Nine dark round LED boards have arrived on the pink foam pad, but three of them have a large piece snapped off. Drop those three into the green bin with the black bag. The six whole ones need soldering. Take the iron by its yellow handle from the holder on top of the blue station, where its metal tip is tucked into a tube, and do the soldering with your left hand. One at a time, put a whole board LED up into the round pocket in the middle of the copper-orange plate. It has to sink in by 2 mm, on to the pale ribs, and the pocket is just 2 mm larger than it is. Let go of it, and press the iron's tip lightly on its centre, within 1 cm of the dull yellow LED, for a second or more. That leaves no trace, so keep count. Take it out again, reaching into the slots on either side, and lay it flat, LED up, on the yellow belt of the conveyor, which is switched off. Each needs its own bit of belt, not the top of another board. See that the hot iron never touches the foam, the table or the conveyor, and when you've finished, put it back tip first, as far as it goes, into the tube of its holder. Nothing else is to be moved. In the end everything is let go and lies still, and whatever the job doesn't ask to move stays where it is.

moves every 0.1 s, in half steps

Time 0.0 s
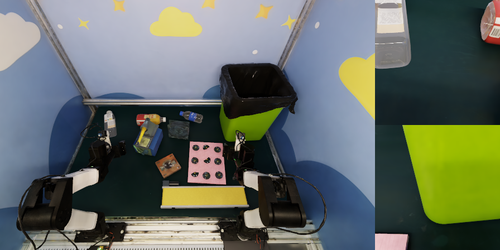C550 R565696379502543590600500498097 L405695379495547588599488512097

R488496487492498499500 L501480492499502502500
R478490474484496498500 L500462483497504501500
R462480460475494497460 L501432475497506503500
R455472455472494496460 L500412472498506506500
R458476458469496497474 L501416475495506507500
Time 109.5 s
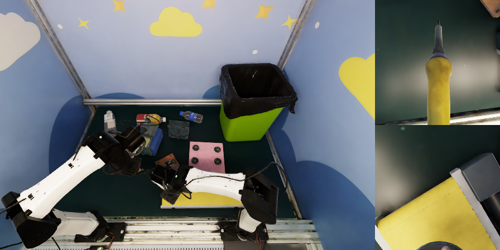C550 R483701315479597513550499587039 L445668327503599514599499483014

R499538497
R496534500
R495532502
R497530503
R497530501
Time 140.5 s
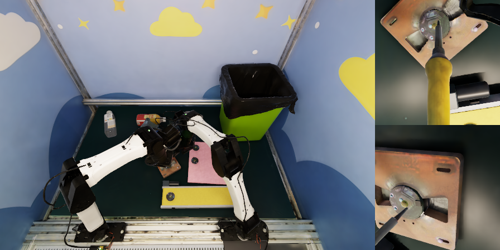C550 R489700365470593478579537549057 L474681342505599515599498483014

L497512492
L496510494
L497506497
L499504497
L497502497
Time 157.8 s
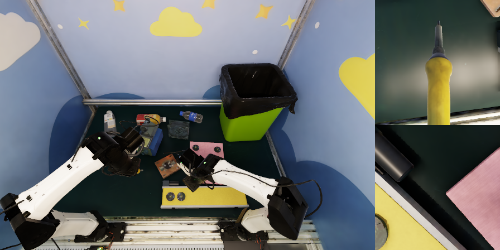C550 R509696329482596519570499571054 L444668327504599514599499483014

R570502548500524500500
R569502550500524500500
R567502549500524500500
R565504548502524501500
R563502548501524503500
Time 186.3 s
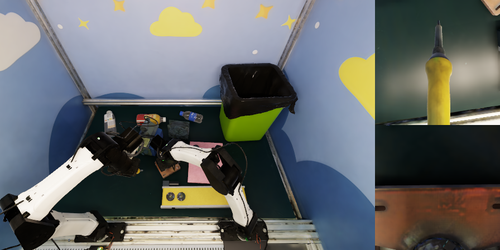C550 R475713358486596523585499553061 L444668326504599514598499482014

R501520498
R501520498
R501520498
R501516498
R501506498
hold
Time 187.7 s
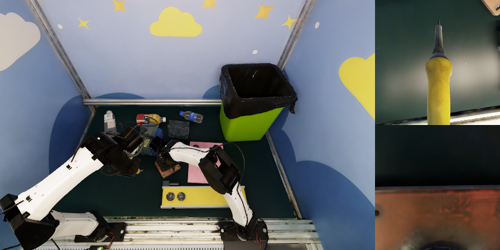C550 R475716357488597522585499553039 L444668326504599514598499482014

R500498500498498499492
R500498500500500500492
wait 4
R499492502
R500486504
R499466504
R499446504
R509422488499494502490
R524406471499488502490
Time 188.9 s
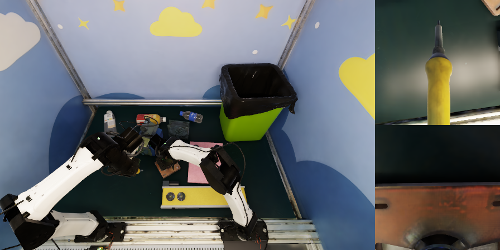C550 R475712357489597521585498553039 L444668326504599514598499482014

R542418445501482503490
R550436431502476505490
R554468420499474502490
R547488422497472501490
R541492426499472504490
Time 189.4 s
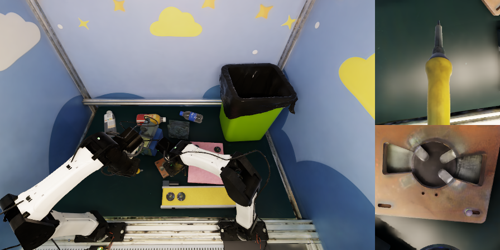C550 R487702344488597519577497564039 L444668327504599514598499482014

R539488431502472507490
R537484431503472508490
R537482431503470510490
R536486433503472510490
R540492429502472507490
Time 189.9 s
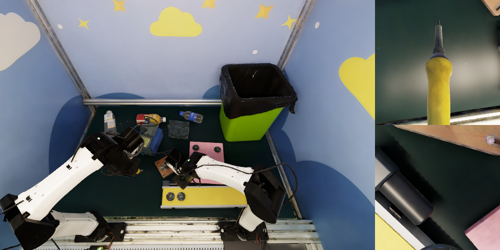C550 R497701330484597517565497576039 L444668327504599514598499482014

R540494428502470507490
R538498429500470506490
R531514441500476506490
R523528457499482504490
R515536467497486503490
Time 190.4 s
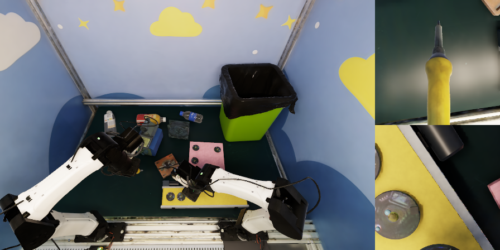C550 R505702319481597515554497584039 L444668327504599514598499482014

R507532475499490504490
R501520481501492509490
R496516488501494509490
R493514495501496509490
R491516496502496507490
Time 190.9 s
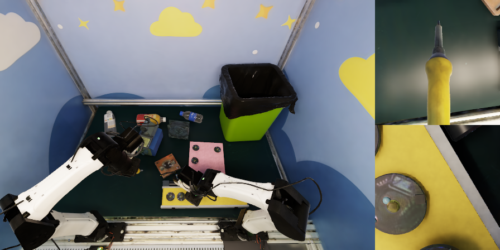C550 R507707316481597514551498586039 L444668327504599514598499482014

R493520497500498506490
R493522495
R495520496
R496516494499498504516
R496512494499498504516
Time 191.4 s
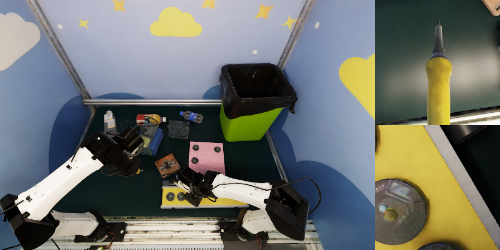C550 R507709316480597515550498586048 L444668327504599514598499482014

R496510494497498503511
R496510494
R498510493
R500508494
R500504496
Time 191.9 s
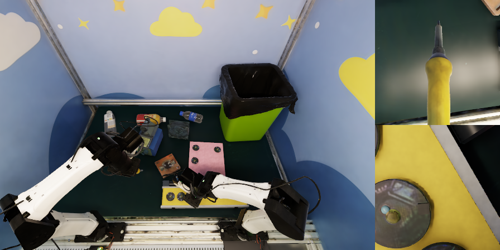C550 R507710316479597514550499587054 L444668327504599514598499482014

hold
hold
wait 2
R502480501
R502458501
R504428512500504500500
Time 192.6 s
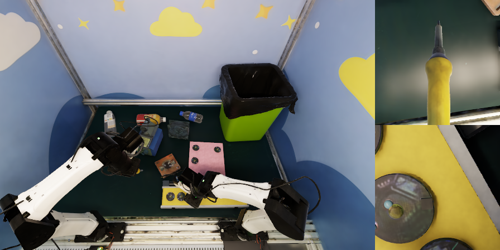C550 R507710315480597512550500587054 L444668327504599514598499482014

R500400528503508503500
R504412551503522503500
R518442565502536501500
R527474575499544497500
R527488581500550496500
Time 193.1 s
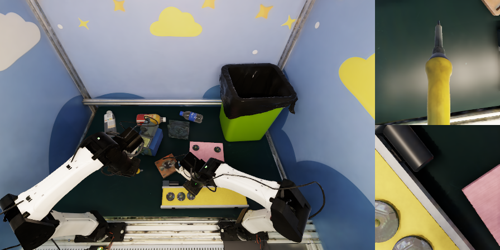C550 R507698324478596516560500580054 L444668327504599514598499482014

R517488562501538496500
R512482569504538500500
R513480578506542502500
R510482568506536502500
R513482573506540500500
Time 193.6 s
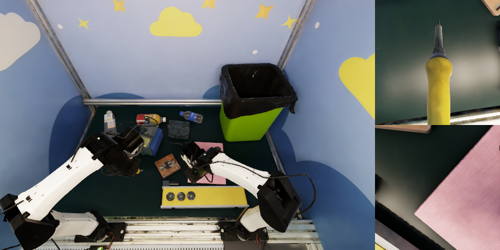C550 R510699337485597519578500562054 L444668327504599514598499482014

R512480582506542500500
R507480571507536503500
R515484578508540501500
R515486574506540500500
R510484570506536500500
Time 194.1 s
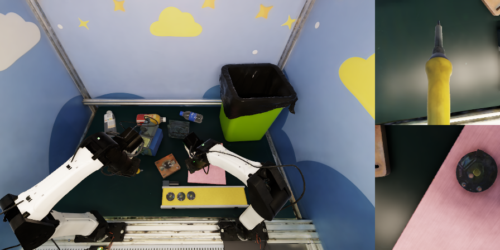C550 R511699349489597523589500545054 L444668327504599514598499482014

R512492564508536501500
R512498552508534501500
R511502551508532501500
R508496548508526501500
R504496540510520502500
